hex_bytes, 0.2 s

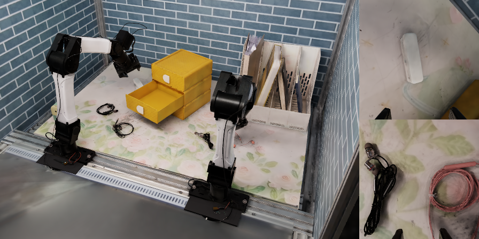R 183 860 1074, -28 91 31, 86 9 51, 35. L -223 776 1411, 21 79 57, 89 -40 23, 55. Camera 919, 0 60 80, 100 0 0

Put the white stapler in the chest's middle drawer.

7F97FF8027FF7F68039CF83080E88A8277B47A95F7
